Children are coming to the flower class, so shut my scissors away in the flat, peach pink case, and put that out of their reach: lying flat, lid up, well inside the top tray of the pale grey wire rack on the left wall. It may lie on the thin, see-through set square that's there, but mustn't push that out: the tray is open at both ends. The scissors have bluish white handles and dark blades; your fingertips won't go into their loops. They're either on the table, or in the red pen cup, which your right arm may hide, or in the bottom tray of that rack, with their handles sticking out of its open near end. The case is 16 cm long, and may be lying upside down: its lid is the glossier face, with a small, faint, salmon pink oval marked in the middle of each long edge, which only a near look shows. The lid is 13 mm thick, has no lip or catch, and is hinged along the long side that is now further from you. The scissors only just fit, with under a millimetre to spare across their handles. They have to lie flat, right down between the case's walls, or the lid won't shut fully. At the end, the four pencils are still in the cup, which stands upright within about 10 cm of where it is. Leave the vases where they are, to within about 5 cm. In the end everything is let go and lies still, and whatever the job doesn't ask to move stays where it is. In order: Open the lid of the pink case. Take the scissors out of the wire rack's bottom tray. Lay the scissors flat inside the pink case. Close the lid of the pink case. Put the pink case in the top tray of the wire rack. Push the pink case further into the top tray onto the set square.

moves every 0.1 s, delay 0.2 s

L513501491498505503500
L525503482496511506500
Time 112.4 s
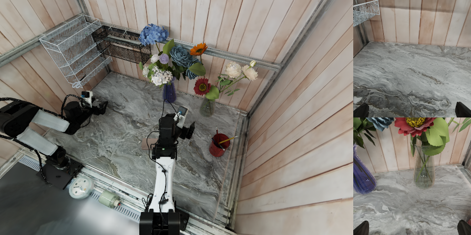C554 R510655359543532585588507453094 L383686413531522593595496469094

L529502479496513507500
L534502476495515509500
L535506474494516510500
L534507476493516510500
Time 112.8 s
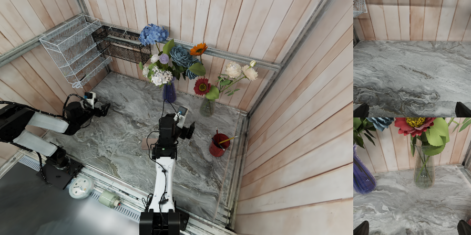C554 R510655359543532585588507453094 L387686410536525590593499463094

L535504476494516510500
L537502476494517510500
L535501477495516509500
L535502476495516509500
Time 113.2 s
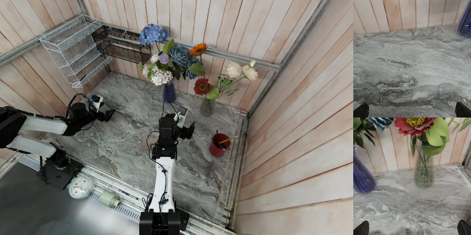C554 R510655359543532585588507453094 L397689402547535581586504449094

L535503475494516510500
L533501476495516509500
L534499476495516508500
L535500474494517509500
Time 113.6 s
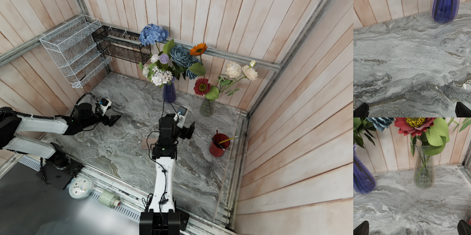C554 R510655359543532585588507453094 L410691394557546569574509433094

L534500475495516508500
L535502474494516509500
L534508472493517510500
L532508474493516510500
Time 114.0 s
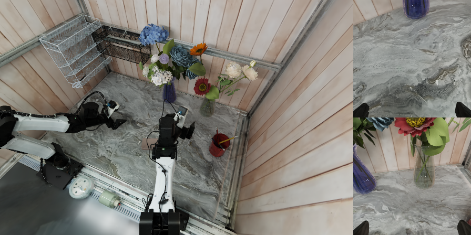C554 R510655359543532585588507453094 L420690387563553557562511422094

L533507473493516510500
L534506472493517510500
L532505473493516509500
L532506472493517510500
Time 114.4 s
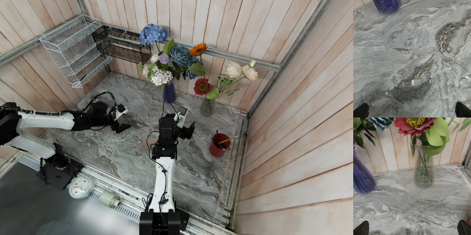C554 R510655359543532585588507453094 L431691380565562544548511413094

L532507470493517510500
L531506471493516510500
L531506470493517510500
L529506471493517510500
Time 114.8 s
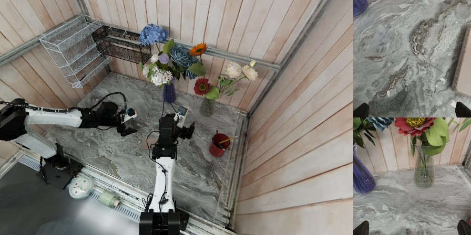C554 R510655359543532585588507453094 L441693373565570529532509406094

L528506472493516509500
L518506477494512507500
L514505479495511507500
L512504482495510506500
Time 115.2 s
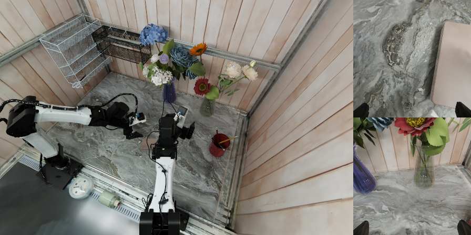C554 R510655359543532585588507453094 L451694366562576516518506402094

L515503483495509505500
L513503483496509505500
L510503484496508504500
L509502486496507504500
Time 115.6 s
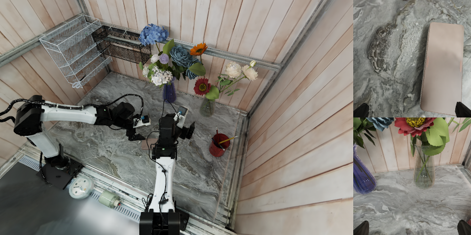C554 R510655359543532585588507453094 L455694363560580510511504401094

L509502487497506503500
L509501488497506503500
L509501487497506503500
L507501489497505502500
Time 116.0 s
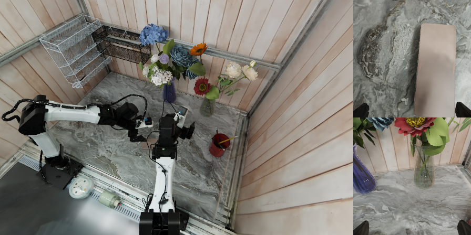C554 R510655359543532585588507453094 L458695360557582505505502400094

L505501491497504502500
L503501492498504501500
L503500493498503501500
L503500493498503500500
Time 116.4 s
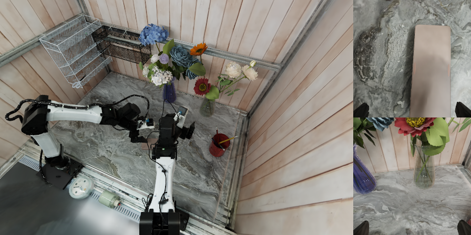C554 R510655359543532585588507453094 L459695359556583502503501400094

L504500494498503500500
L503500494
L502500496
L501500498
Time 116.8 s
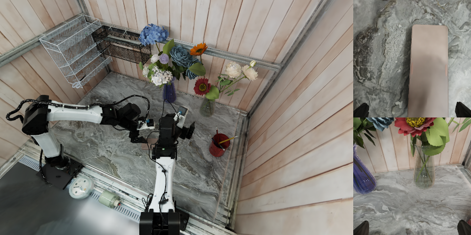C554 R510655359543532585588507453094 L460695358556583501501500400094

hold
hold
hold
hold
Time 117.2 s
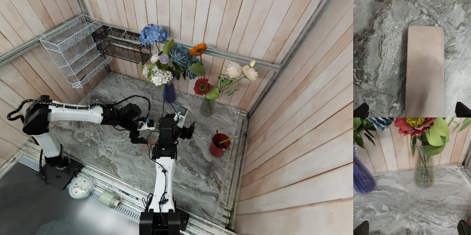C554 R510655359543532585588507453094 L460695357556583499499499400094

L509510495500501500494
L516520490500502500494
L516519490
L518517491
L519510495502500497500
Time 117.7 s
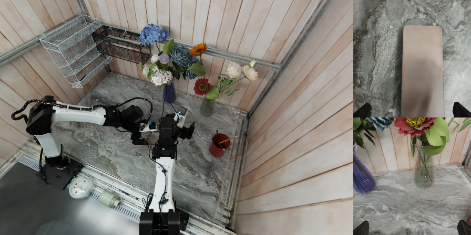C554 R510655359543532585588507453094 L462698356554584498498499400088

L520508497502499496500
L518509498502499497500
L512505501502498497500
L511503504502497497500
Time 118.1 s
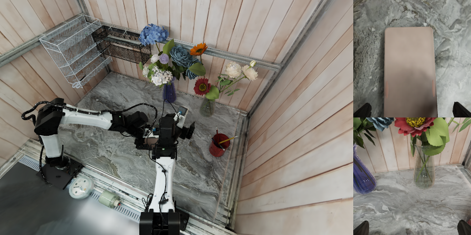C554 R510655359543532585588507453094 L466705351553585495494498400088

L510502505502497497500
L511504505502497498500
L510506504501497498500
L509506504501497498500
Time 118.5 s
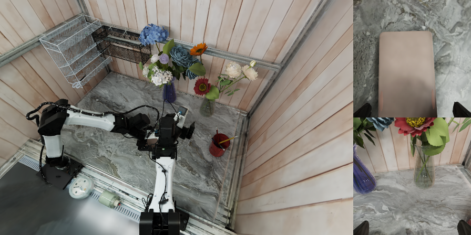C554 R510655359543532585588507453094 L469707350554584495493498400088

L509505504502497498500
L508503504502497498500
L507501504502498498500
L506499505502497498500
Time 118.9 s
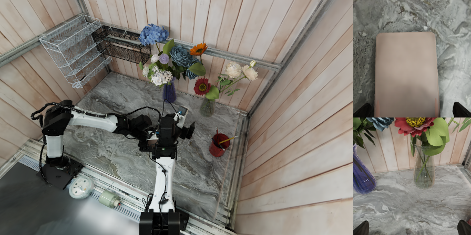C554 R510655359543532585588507453094 L470710350553584495493498400088

L505498505501497498500
L504498505501497498500
L504498505501497498500
L503499505501498498500
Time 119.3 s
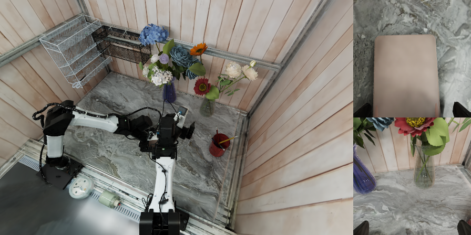C554 R510655359543532585588507453094 L471711350554584495493498400088

L503499504
L501500503
L500501503
L499501502
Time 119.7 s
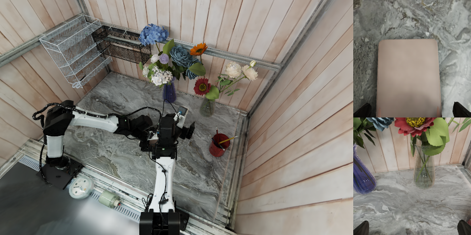C554 R510655359543532585588507453094 L472710351555583496494499400088

L499502501
L498502501
L498501500
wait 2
L499501500500500501467
L499501500500500501467
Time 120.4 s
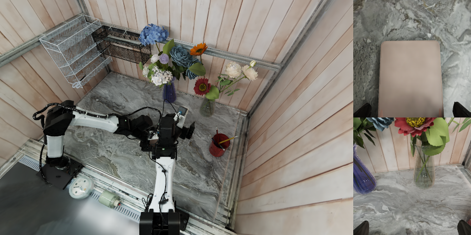C554 R510655359543532585588507453094 L472710351556583497495499400088

L499501500500500501482
L499501500500500501492
L499501500500500501492
L499501499500500501492
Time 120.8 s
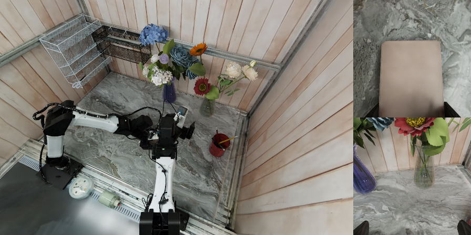C554 R510655359543532585588507453094 L472710351556583497495499400064

L496498500493500501490
L494496500485500501490
L492494498478500502490
L491493498474500502490
L491493496472500502490
L490493493471501501490
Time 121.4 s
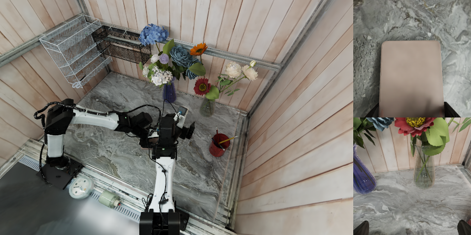C554 R510655359543532585588507453094 L471709352555583488496488401064

L490493491470502502490
L489493491469502502490
L488493491469502502490
L487493491469502502490
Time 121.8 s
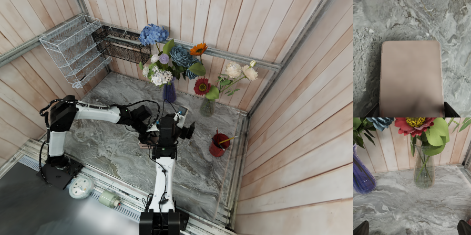C554 R510655359543532585588507453094 L470708354555578472497468405064

L486493491468502502490
L486493490468502502490
L486494490468502503490
L485494491468502503490
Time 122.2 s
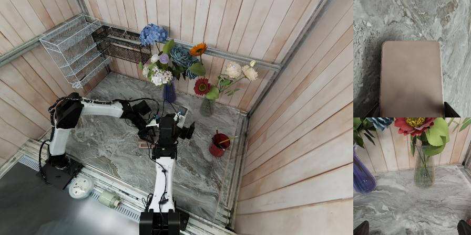C554 R510655359543532585588507453094 L468706355555567451498442418064

L485494491467502503490
L484495491467502503490
L483495492467502503490
L483496492468502503490
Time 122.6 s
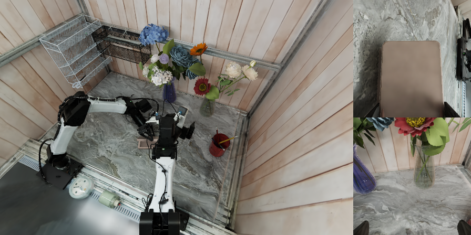C554 R510655359543532585588507453094 L467705356555555437498426433064

L485497491475502503490
L487498490483501502490
L490498489490501502490
L492499491493501502490
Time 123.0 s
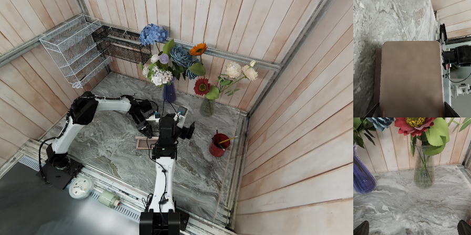C554 R510655359543532585588507453094 L464704357555536424498410456064

L493499492493501502490
L493499493493500502490
L495499494494500502490
L496499495496500502490
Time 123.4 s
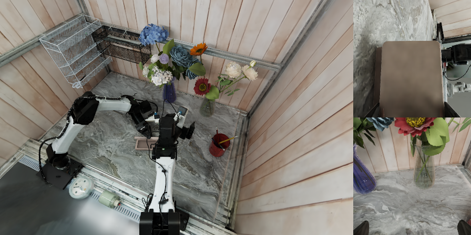C554 R510655359543532585588507453094 L463703356554534423498409459064

L498500497498500502490
hold
hold
hold
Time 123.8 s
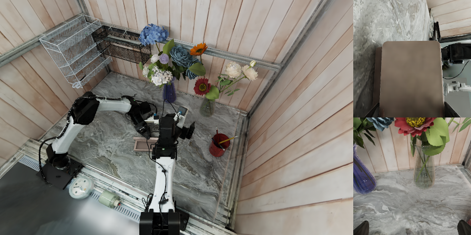C554 R510655359543532585588507453094 L462703355554532422499407462064

hold
L500501501500500500514
L500501501500500500512
L500500501500500500509
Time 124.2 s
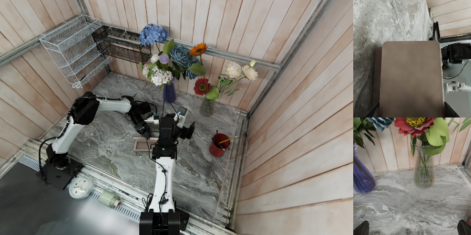C554 R510655359543532585588507453094 L462703355554531422499407463064

hold
L502499501
L502499501
L502500499509500498500
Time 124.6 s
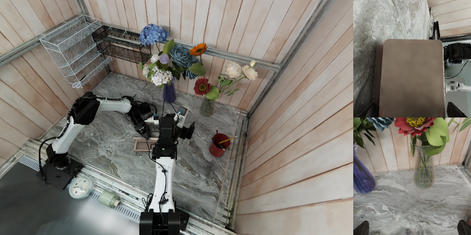C554 R510655359543532585588507453094 L461704355553531421501407464075

L501502498517500498500
L501502497525500498500
L504500497531501497500
L507499499534501497500
L508499501535500497500
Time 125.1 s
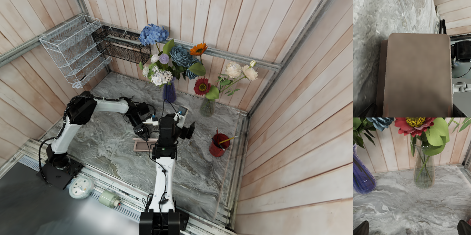C554 R510655359543532585588507453094 L460705353553539425501411455075

L508497505535499496500
L508494509535499496500
L508489513535499496500
L509485517535499495500
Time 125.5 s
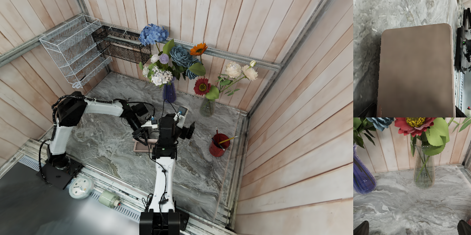C554 R510655359543532585588507453094 L459707350552556435500424435075

L509479520535499494500
L509476521536499493500
L509475522536500493500
L509475522536500493500
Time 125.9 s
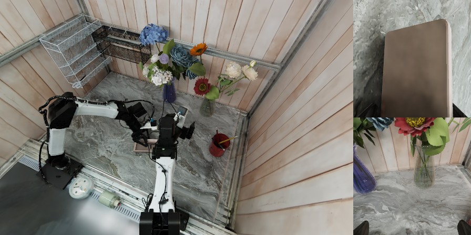C554 R510655359543532585588507453094 L459707351550572452500444417075

L509475523535500493500
L509475524535500493500
L509475524530500493500
L510475524526500493500
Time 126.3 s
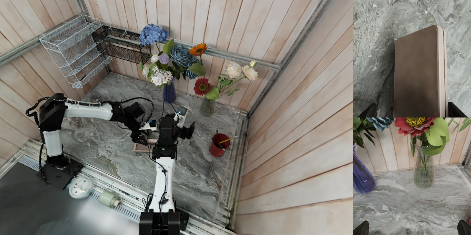C554 R510655359543532585588507453094 L459704355550583476498473404075

L509477522519499493500
L509479520515499493500
L509480518511499493500
L509480517509499493500
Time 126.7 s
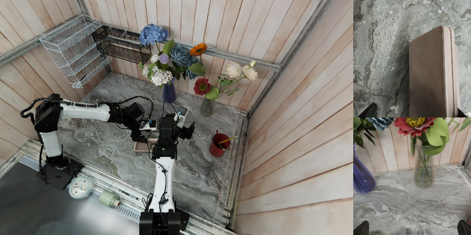C554 R510655359543532585588507453094 L459703359550586490497490401075

L509480518508499493500
L510480518508499493500
L510480520508499493500
L510481521507499493500
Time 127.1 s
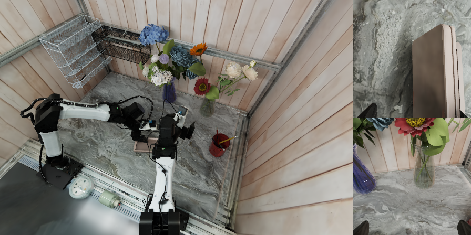C554 R510655359543532585588507453094 L459703360550586491496492400075

L511481521507499493500
L511483520507499493500
L511485519506499494500
L511487518506500494500
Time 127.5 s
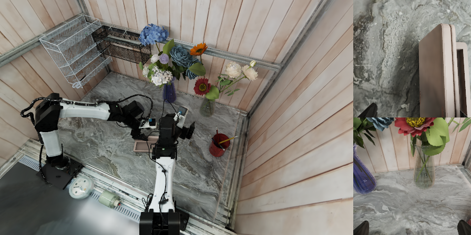C554 R510655359543532585588507453094 L459702363551586493496494400075

L512487519505500494500
L511489518505500494500
L511489517505500495500
L510489516504500495500
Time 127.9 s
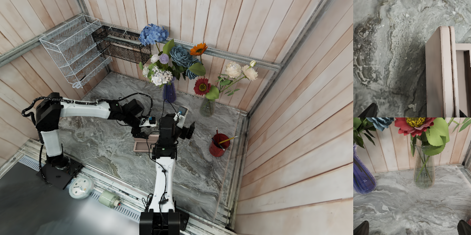C554 R510655359543532585588507453094 L459702365551586494496495400075

L510464514504500495500
L509440512504500495500
L509443510504500495500
L506457507504500495500
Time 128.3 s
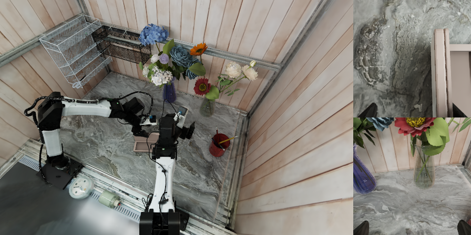C554 R510655359543532585588507453094 L460700368551586494496495400075

L500474503503500496500
L500480504503500496500
L503478505504500495500
L504478506505500494500
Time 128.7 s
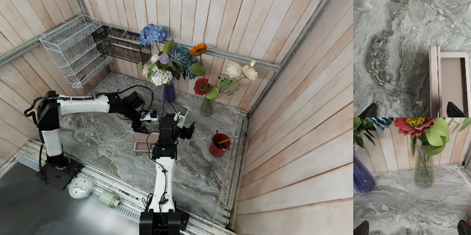C554 R510655359543532585588507453094 L461693368551586494496495400075

L504478506505500494500
L504482506504499495500
L504489505503499496500
L504497504
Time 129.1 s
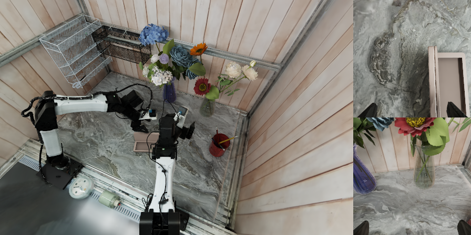C554 R510655359543532585588507453094 L461689369553585495496497400075

L503500503
L502501503
L501502502
L500502501
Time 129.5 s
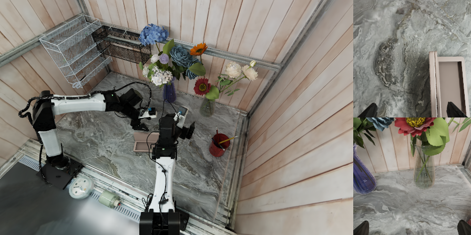C554 R510655359543532585588507453094 L462687369555583496496498400075

L500502501
L500503500
L500503500
L500502500
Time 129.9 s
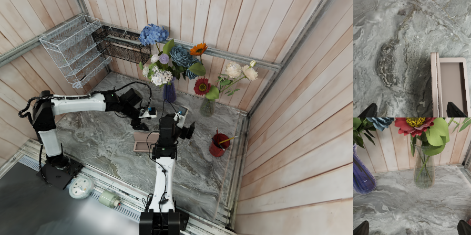C554 R510655359543532585588507453094 L462687370556583497496499400075

L500502500
L500502500
L500502499
L500502500
L500502500
L500502500
L500502500
L486491504503497500475
L472479509506494499475
L459479512509491499486
L453477513512489497500
L453482514513489496500
